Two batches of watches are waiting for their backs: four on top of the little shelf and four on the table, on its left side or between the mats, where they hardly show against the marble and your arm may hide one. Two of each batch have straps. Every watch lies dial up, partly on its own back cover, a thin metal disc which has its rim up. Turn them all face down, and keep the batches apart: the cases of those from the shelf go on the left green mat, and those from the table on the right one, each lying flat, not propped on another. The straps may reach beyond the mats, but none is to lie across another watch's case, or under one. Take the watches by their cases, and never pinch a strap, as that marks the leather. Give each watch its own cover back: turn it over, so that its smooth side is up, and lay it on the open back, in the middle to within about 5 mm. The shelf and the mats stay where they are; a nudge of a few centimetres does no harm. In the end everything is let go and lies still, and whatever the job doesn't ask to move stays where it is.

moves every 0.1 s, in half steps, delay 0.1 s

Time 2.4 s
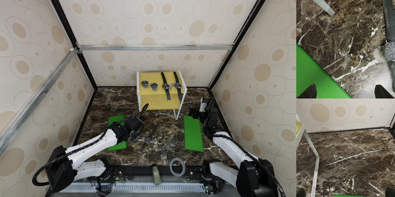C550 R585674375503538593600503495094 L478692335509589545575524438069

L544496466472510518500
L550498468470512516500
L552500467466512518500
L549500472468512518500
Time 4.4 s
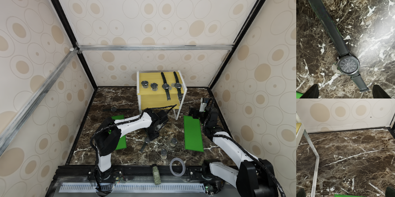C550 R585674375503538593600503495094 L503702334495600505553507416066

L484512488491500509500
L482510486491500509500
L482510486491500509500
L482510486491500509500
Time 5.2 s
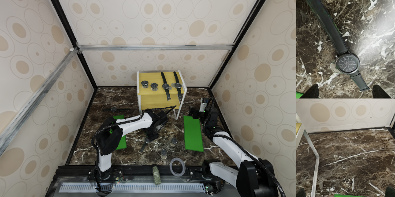C550 R585674375503538593600503495094 L502704333492600502553506415066

L496500497
hold
hold
hold
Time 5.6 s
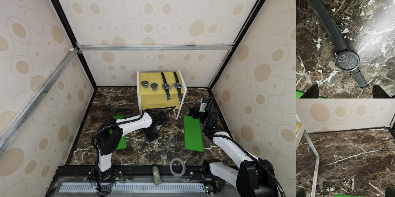C550 R585674375503538593600503495094 L501704332491600501552506415066

L500506500
L498512498
L498520498
L500524502
L504526503
L507528505505502495500
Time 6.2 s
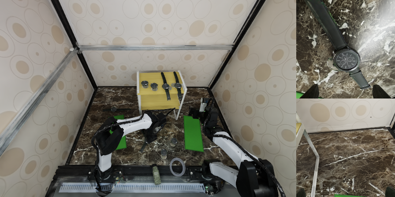C550 R585674375503538593600503495094 L499708331489599500552505415066

L507530507505502495500
L507530507505502495500
L509530509505502495500
L509530509503502496500
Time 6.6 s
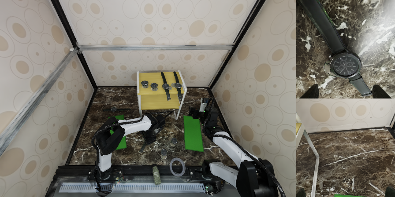C550 R585674375503538593600503495094 L498712330489599500551505414066

L509530511503502496500
L509528511503500496500
L509520509505500495500
L509518509505500495500
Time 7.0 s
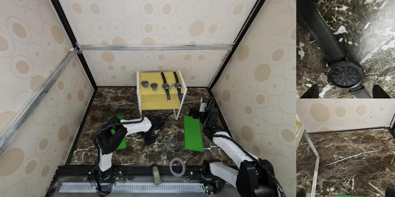C550 R585674375503538593600503495094 L498717330489599500551505414066

L509518509505500495500
L509518509
L509518509
L507516509
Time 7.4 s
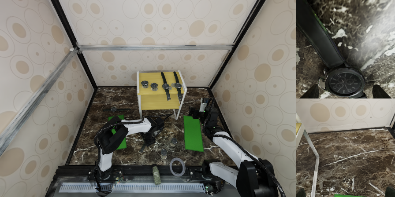C550 R585674375503538593600503495094 L498719330490599500551505414066

L507512509504500498495
L507508509504500498495
L507504509504500498491
L507502507504500498493
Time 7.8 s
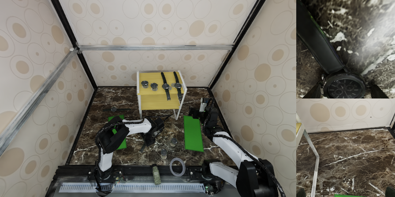C550 R585674375503538593600503495094 L498720330490600500551505414059

L507502507
L505502507
L505502507
L505502505
L507502505
L505502505
L504502503
L504502503
L504502503
L504502503
L504502503
L502502504
L504502503500500498495
L504502503500500498495
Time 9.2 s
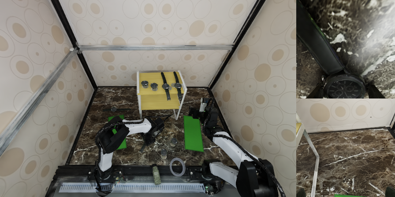C550 R585674375503538593600503495094 L498720330491600500551505414053

L502502504502500500490
L501502506502500500490
L500502504502500500490
L500500504502500500490
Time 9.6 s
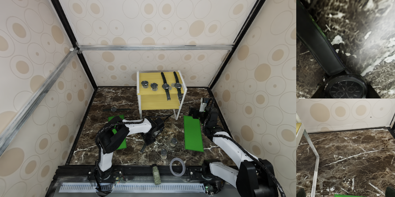C550 R585674375503538593600503495094 L499720330491600500551504414047

L499500504502500500495
L499500504502500500495
L499502504502500500495
L499500504502500500505
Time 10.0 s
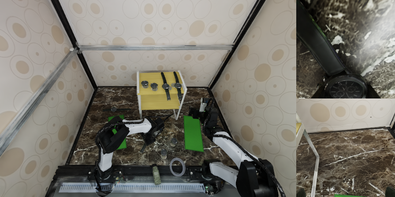C550 R585674375503538593600503495094 L499720330491600500551504414047

L499500504
L499500504
L499500504
L499500504
L499500504
L499502504
R493502495499496504500 L499486504
R487504490495492507500 L500470504
R475506481490484517500 L499442504
R466506472485476526500 L500412504
R459504465482470532500 L498394502501498496500
R451504462480466537500 L493384495501496494500
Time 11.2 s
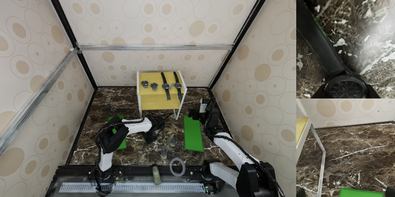C550 R583676372492543590599512503094 L501715332493600501551505414047

R440502457479464539500 L490394481500490482500
R434496456479462541500 L490408469498486470500
R429490448479460543500 L493422463497480458500
R425486447481460543500 L495434458496478452500
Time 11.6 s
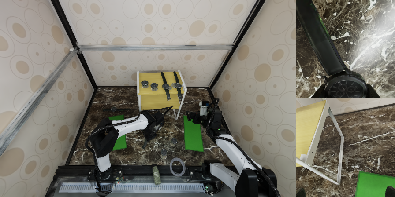C550 R575679365470550581594530516094 L500703332504600504555501417047

R422484441481460543495 L506440463497480446500
R420486439481460543495 L514440470499482442500
R422488437479462543492 L520438479501484439500
R421492433477460543495 L524438485502486437500
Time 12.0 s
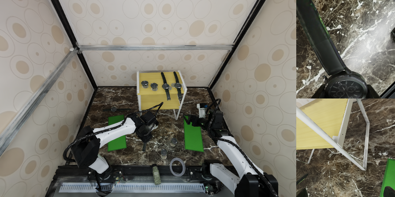C550 R566678358448548571583549527087 L498698327526596506562487423047

R421498431475460541493 L525438489504488435500
R416504426473458542495 L525438491506492433500
R414504426473458542492 L528436497508494431500
R416500428473460542495 L530434500510498430500
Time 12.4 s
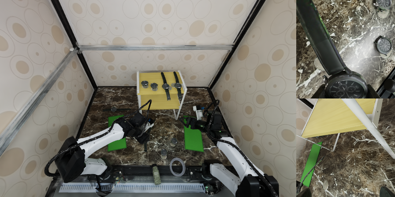C550 R555678350429544555567567534079 L498694326550586511563472428047

R417494432475460541493 L532434502513502430500
R416488438479462543495 L533430504515506428500
R414486444479462543492 L533428506519510427500
R415484448479462543495 L533424506523514427500
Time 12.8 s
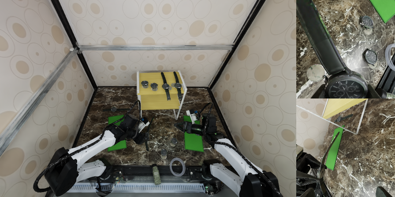C550 R543680340413535536546582534070 L498692327570569516557458429047

R414478454479462543500 L533420506527518428500
R412474460483464542500 L531416504531520428500
R415470468483464542500 L531412504538524429500
R422466475487466544500 L529410503542528430500
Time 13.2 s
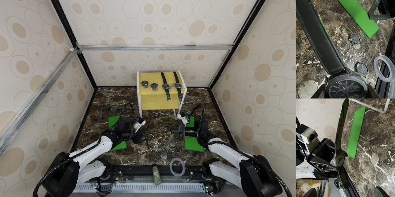C550 R529682333404522515525593527068 L499690329586547519544449426047

R448460486496476535500 L526416499538526445500
R454456488500480532500 L522416497540528449500
R458452489506482530500 L520416496544528450500
R465466490503484522500 L513428494539526459500
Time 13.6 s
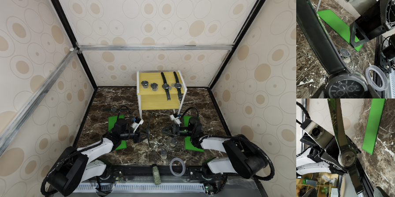C550 R521680332400508504509597522068 L502686331595526516527450418047

R467472494504488516500 L513432488540526463500
R469468498508494513500 L511426489542526467500
R468472500509496509500 L508436487540524469500
R472480505507498505500 L506442485537522473500
